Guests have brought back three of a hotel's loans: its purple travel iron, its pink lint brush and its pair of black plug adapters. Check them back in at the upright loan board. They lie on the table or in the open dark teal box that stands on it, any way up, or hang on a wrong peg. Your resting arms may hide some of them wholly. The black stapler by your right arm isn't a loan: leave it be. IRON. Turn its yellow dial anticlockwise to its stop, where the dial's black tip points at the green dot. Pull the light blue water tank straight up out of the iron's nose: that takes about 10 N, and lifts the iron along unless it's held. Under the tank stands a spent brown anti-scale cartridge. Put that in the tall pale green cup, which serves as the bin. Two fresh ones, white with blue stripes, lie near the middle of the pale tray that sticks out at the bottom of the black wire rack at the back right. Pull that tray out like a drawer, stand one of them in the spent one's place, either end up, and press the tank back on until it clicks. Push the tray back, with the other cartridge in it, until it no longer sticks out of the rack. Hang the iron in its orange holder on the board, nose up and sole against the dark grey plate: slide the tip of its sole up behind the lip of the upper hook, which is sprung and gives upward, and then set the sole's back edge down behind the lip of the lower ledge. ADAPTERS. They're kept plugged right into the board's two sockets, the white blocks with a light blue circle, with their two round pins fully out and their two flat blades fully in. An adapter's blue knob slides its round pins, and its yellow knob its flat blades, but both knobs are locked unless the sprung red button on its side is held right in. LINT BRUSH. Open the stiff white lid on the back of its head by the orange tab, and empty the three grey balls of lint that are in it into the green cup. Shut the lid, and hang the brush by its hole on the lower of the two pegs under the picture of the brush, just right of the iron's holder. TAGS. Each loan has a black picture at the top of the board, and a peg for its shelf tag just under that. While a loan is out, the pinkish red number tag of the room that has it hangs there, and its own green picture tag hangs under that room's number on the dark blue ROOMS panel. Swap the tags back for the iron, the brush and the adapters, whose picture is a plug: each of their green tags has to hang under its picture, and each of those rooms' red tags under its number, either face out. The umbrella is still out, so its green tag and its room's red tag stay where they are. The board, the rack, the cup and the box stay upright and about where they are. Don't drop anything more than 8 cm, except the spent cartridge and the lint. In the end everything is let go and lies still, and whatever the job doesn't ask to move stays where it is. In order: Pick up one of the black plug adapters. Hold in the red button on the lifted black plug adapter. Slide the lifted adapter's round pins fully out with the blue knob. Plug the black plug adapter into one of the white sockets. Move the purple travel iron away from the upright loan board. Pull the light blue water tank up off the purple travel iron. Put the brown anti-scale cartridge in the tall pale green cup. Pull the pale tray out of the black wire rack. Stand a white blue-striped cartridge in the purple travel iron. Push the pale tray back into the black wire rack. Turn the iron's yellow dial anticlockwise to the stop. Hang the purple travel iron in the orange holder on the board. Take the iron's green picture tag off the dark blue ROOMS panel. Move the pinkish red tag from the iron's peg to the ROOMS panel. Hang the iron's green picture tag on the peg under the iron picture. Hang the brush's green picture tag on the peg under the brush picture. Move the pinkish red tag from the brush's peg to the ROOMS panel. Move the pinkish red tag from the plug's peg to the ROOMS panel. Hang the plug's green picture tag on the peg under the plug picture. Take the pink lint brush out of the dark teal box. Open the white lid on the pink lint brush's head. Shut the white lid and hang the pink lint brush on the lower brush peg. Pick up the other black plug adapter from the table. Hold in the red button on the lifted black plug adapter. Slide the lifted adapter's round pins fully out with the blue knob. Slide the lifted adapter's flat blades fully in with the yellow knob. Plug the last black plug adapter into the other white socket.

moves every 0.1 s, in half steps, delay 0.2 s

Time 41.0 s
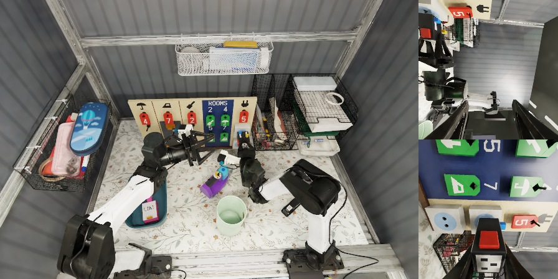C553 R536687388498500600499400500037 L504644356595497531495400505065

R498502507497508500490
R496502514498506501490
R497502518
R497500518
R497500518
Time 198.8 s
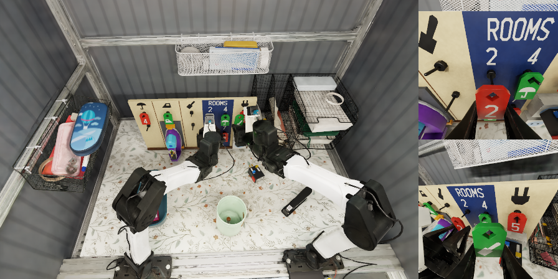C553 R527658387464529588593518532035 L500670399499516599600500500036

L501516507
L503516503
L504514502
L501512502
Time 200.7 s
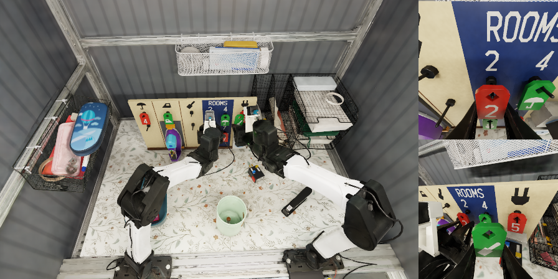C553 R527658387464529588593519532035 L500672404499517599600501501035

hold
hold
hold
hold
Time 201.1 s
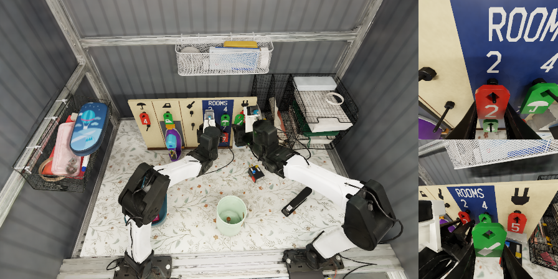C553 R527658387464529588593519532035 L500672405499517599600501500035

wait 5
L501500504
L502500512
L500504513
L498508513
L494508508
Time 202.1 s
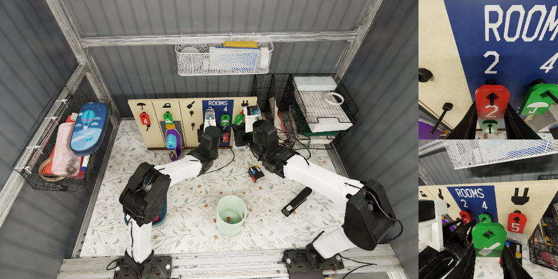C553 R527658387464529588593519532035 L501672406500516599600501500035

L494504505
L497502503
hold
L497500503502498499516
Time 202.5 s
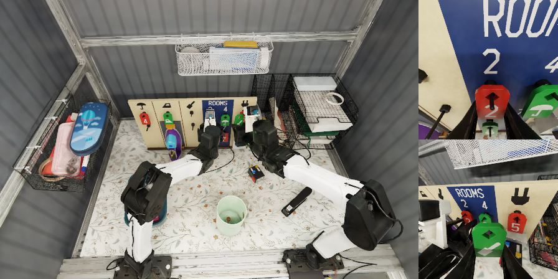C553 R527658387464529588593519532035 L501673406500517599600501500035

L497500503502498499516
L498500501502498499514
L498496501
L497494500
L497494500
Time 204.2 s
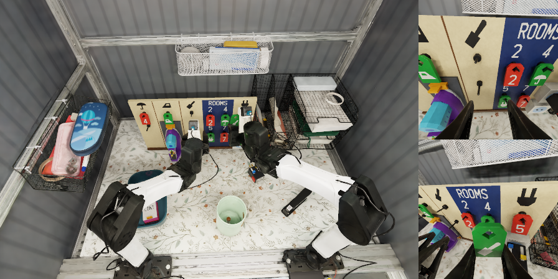C553 R517660388473527592596512525035 L480668389503517598600496498050

R382516500519548482490 L387514515490518488500
R382514500520544483490 L393522528488516489500
R411518518514534486490 L421524525489512491500
R440524535508524488490 L450520521492510494500
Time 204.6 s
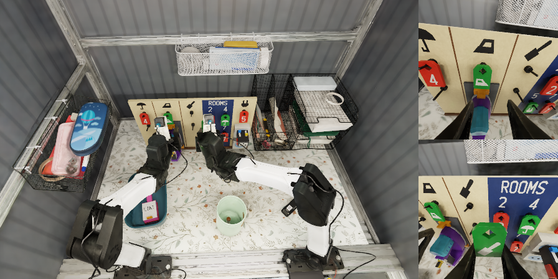C553 R489663387488520597599504511035 L454666392503518598599490499050

R485526547502518487490 L486512512493510495500
R511520556501514492490 L505506503495508497500
R522518539498510491490 L509502498497506497500
R518516521498508491490 L507502496
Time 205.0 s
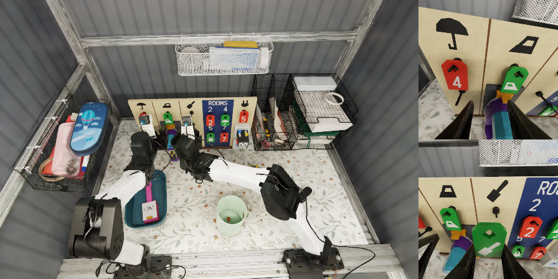C553 R479665393495515599600503505035 L446668395505520598599488498050

R510518505497504490490 L506504498
R504520499497502490490 L506504498
R503522497497502490490 L505504496
R503522497497502490490 L503502497
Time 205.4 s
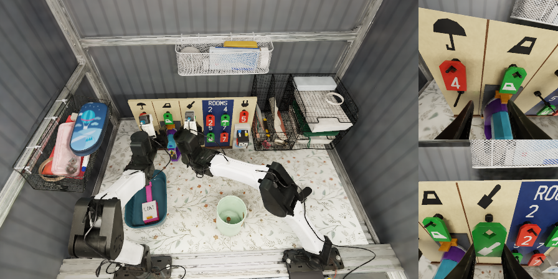C553 R481664396498515599600503502035 L446668395506520598599487497050

R503520497496502493490 L503504497
R503518497496502493490
R502514499
R502508499
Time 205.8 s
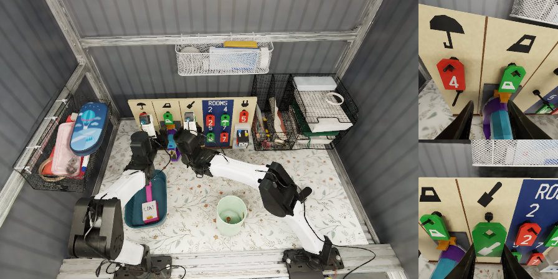C553 R481666396499516599600500501035 L447669395507521598599487496050

R500504497
hold
hold
hold
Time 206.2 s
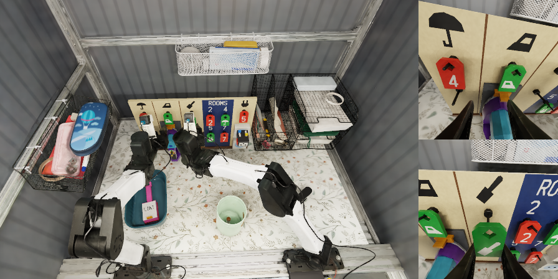C553 R482667396499517599600499501035 L447669395507521597599487496050

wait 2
R501502507
R500506516
R501508523
R501508528
R499498524
R501486520502498506490
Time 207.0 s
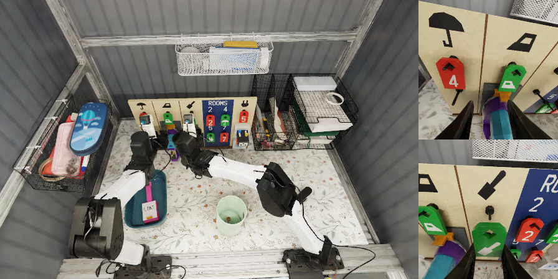C553 R481670397500518598600497501035 L447669395507521597599487496050

R499480514504498507490
R496480511504498507490
R496480508504498507490
R496480508504498507490
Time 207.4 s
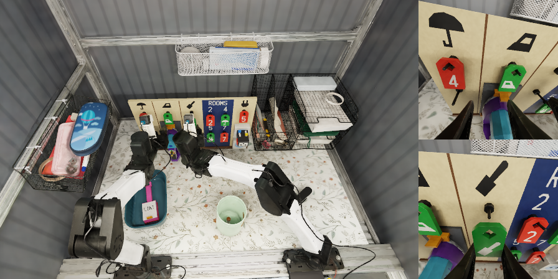C553 R482671398500518598600496500035 L447669395507521597599487496050

R496484508502498506490
R499488508
R500492506
hold
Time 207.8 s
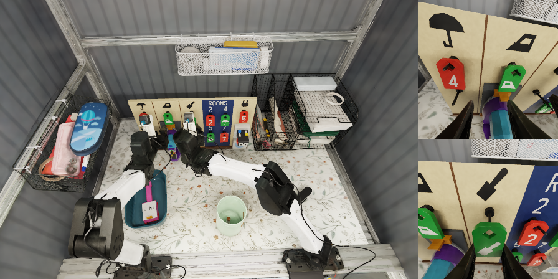C553 R481668399499517599600499501035 L447669395507521597599487496050

hold
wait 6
R498500504
R499502508
R500504516
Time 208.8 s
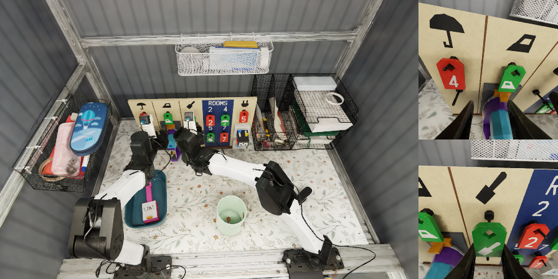C553 R481668399499517599600499501035 L447669395507521598599487496050

R501506520
R504504523
R505504522
R506504513
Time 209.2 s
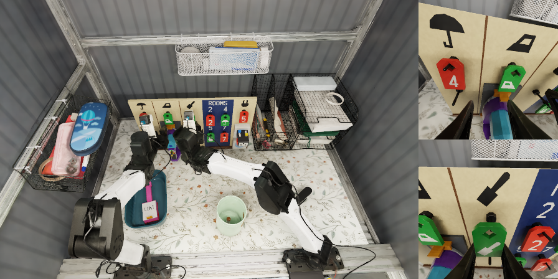C553 R481668402499516599600501501035 L447669395507521598599487496050

R504506505
R501506502
R503506500
R503506500
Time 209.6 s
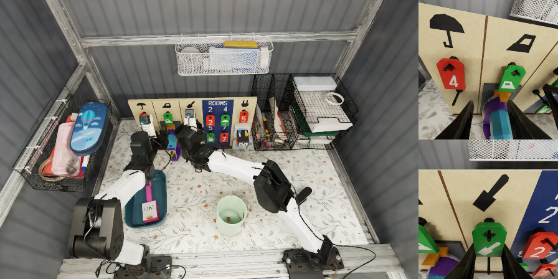C553 R481668403499516599600501501035 L447669395507521598599487496050

R503506500
R503506500
R503506500
R503504500
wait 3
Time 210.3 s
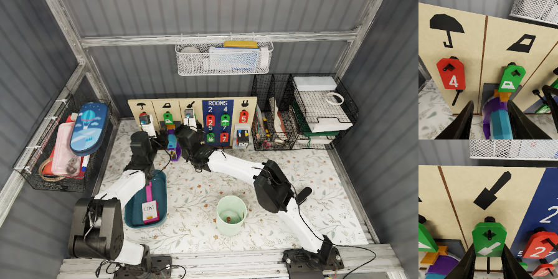C553 R481669403499517599600499501035 L447669395507521598599487496050

hold
R500502506
R498502513 L500498500
R499504514
R499508514
R498508507
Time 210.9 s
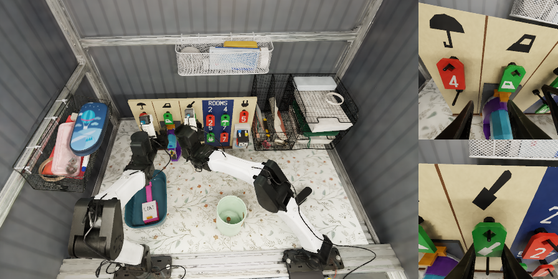C553 R481669405499517599600499501035 L447669395507521598599487496050

R495506504
R496502501
R496500501
R496498501501500502516
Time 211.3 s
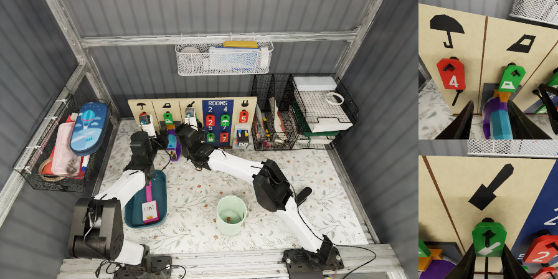C553 R482670405499517599600499501035 L447668395507521598599487496050

R496500501501500502516
R496500501501500502514
hold
hold
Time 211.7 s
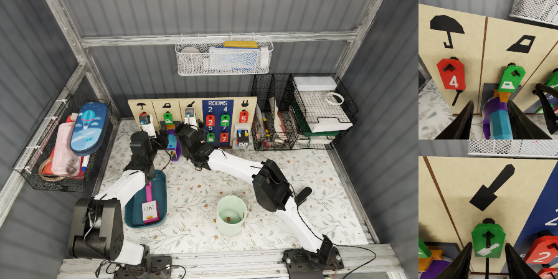C553 R481670406499517599600499501049 L447668395507521598599487496050

hold
R500496500
R500494500
R501490483503502503500 L497500500
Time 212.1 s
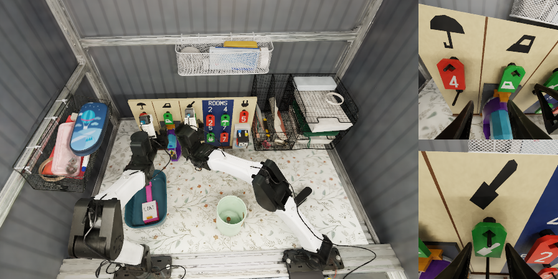C553 R481671406499517599600499501049 L447668395507521598599487496050

R501484467504502505500 L494498500500496500500
R518478438505502506500 L506498495501492502500
R530466409505500506500 L517498489503488503500
R574440408506498510500 L557506478505486506500
R610414425510498518500 L592518466508486506500
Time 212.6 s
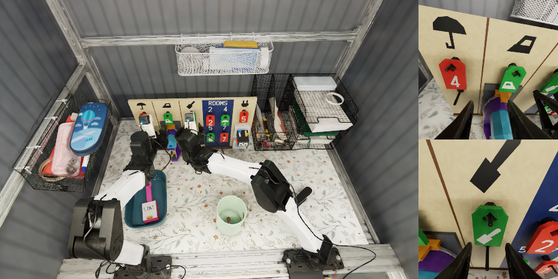C553 R483678400499520598600494502049 L447668395505521598599487498050

R643418452510500518500 L616546472508486506500
R655434473509500516500 L616562485509484508500
R654456487506498510500 L607586506506482508500
R648472489502494506500 L603606513503482510500
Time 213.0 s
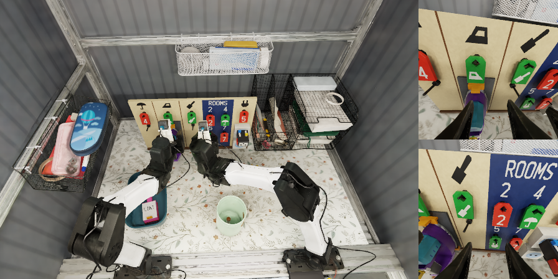C553 R501670389498518598600497503049 L469670390505517598600491497050

R641474499504492505500 L601608517503484510500
R637472507504492505500 L605596521506486508500
R601476527504494505500 L597576525508490504500
R566484541504496505500 L587570526507494505500
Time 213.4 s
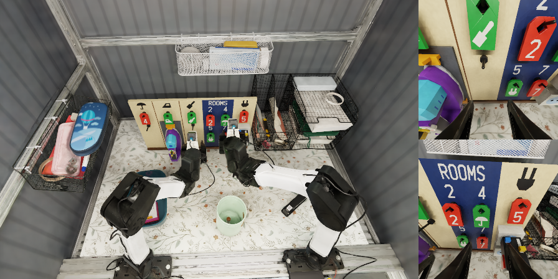C553 R527669390499519598600498501049 L489692391501521598600499499050

R527494540503496503500 L548548535505494503500
R507502539 L519532541504494502500
R496500527 L500518531
R495496512 L493516519
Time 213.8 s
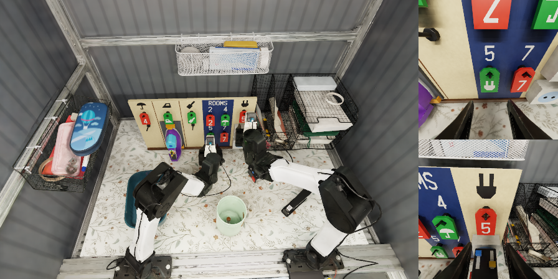C553 R537668397500519598600499500049 L502700395501519598600500499050

R500488503 L489520509
R500484500 L491526505
R500486500 L493526504
R502486499 L493526504497498505500
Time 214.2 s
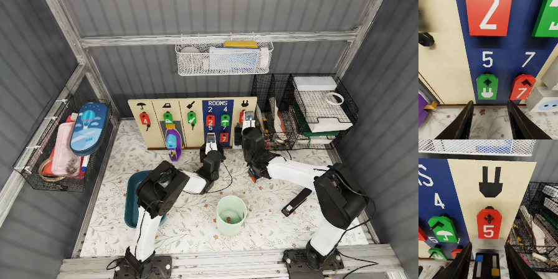C553 R536670399499520598600498502049 L502698397500518598600499500050

R502486499 L493524504
R502488499 L494514502
R504490499 L498504501
R503490497
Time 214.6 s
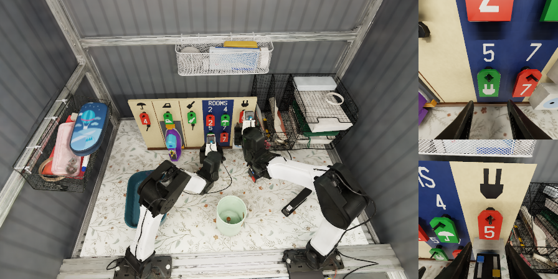C553 R536669399498519598600499502049 L501702398499519598600501501050

R503492497
R500492497
R500492497
R502494499
R502496499
hold
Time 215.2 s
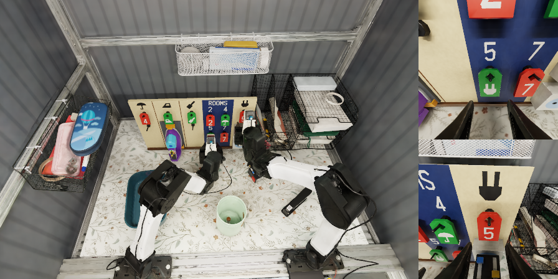C553 R536668399498518598600499502049 L501701398499519598600501501050

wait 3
R500506506500504500500 L501502507501502502500
R498508513500506500500 L499502514505502503500
R496512529 L499506533
R496516545 L496510548501502502500
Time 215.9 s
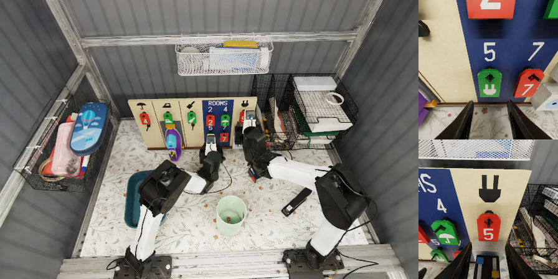C553 R536667399498518598600500502049 L501701398499518598600502501050

R500528547 L496506548
R504534539495504497500 L497502537
R498532523495500497500 L501508517
R493524514 L504514505495504504500
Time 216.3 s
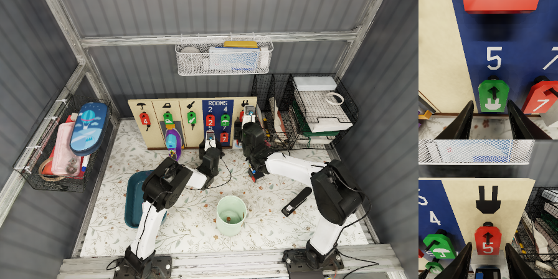C553 R537667405501516599600501499049 L499701406497515599600501503050

R492524509496500498491 L504518499494504505491
R494526508496500498491 L504516499495504504491
R495524510496500498495 L503514500495504504495
R495526510 L503514500495504504500
